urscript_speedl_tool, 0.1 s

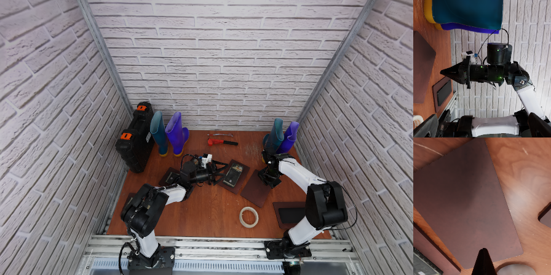R 324 857 390, 0 100 1, 53 1 -85, 0. L 92 728 397, 97 1 23, 1 -100 3, 93. Camera 936, 1 77 64, 100 -1 0

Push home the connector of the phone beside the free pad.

speedl(in_tool([-0.030, -0.145, -0.009, 0.01, -0.01, -0.39]), a=5) # right
rq_move(255) # right
speedl(in_tool([0.000, 0.000, 0.000, 0.00, 0.00, 0.00]), a=5) # left
rq_move(0) # left
